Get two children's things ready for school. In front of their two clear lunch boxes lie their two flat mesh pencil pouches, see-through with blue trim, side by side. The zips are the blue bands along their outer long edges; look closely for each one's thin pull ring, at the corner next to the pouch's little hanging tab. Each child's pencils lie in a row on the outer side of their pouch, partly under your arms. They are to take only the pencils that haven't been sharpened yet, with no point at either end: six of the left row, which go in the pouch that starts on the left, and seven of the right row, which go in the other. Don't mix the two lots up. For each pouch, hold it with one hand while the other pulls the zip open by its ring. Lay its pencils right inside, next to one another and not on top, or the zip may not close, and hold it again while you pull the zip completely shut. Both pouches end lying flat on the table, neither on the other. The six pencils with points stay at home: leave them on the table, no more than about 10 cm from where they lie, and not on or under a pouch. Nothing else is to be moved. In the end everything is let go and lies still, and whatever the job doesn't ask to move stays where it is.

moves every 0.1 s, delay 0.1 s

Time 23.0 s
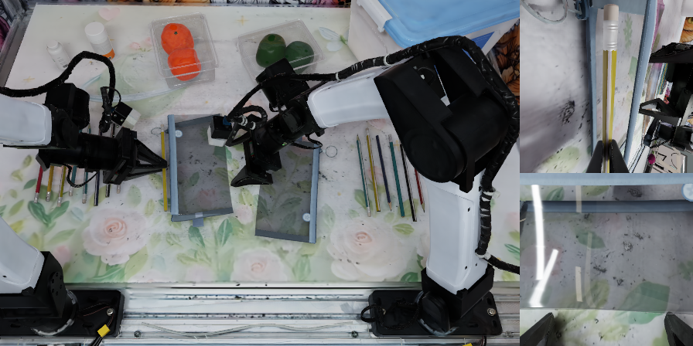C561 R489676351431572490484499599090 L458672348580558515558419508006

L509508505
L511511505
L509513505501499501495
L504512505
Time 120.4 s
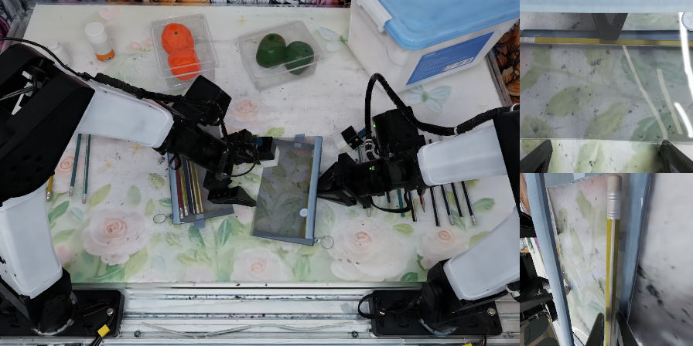C561 R528675337424565509564576492011 L502677342570571491487501401089

R539491483494499487500
R544487484494499484500
R553490491494497473500
R559496497492495464500
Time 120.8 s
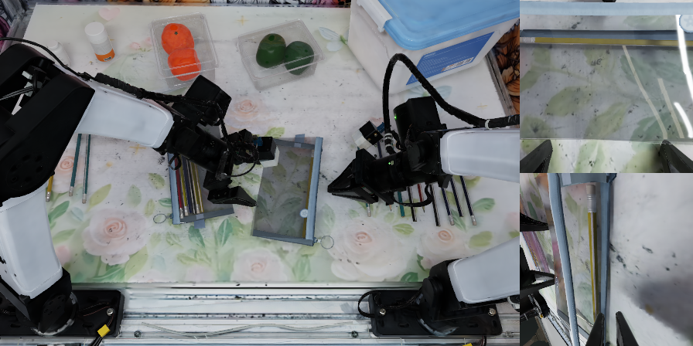C561 R538670337433574509573568492011 L502677342570571491487501401089

R565501504491494457500
R570505508492494454500
R570511509491495454500
R569513510491495455500
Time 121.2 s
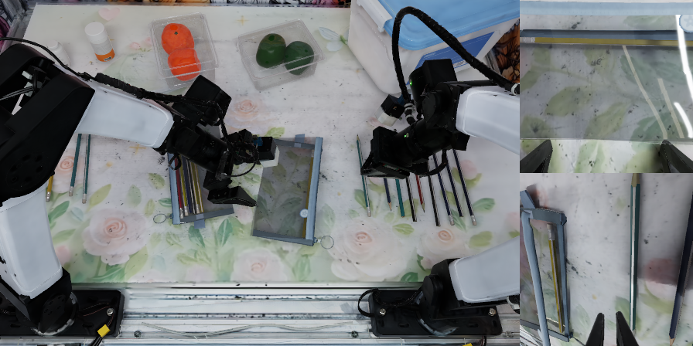C561 R554666344465593508593535497011 L502677342570571491487501401089

R553513508492497466500
R538512507494498476500
R523509501495500486500
R515507497495501491500
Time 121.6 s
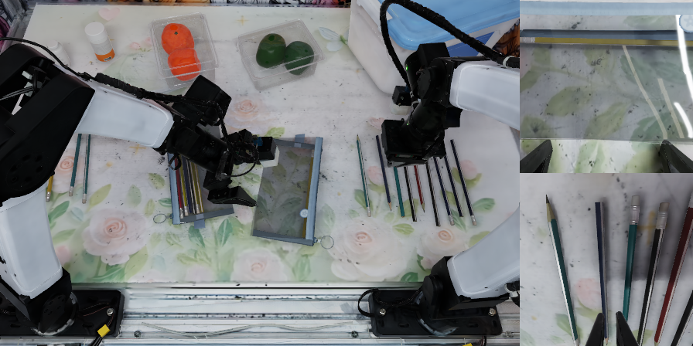C561 R566669350495600504600505500011 L502677342570571491487501401089

R510505496496501495500
R507504495496502497500
R506505495496502498500
R505505495496502498500
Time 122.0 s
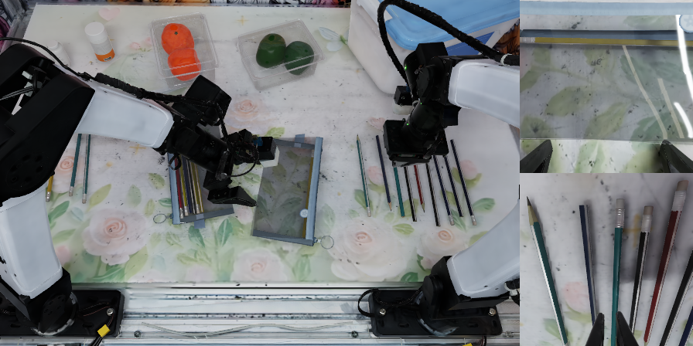C561 R568669350499600504600501501011 L502677342570571491487501401089

R504504496497502498500
R503502497
R502500499
hold
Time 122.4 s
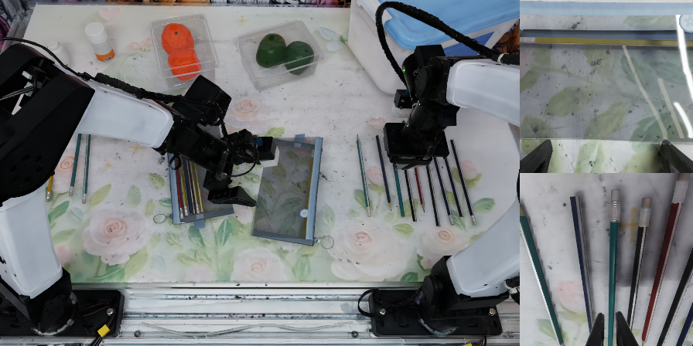C561 R569670349501600501600499501011 L502677342570571491487501401089

hold
hold
hold
hold
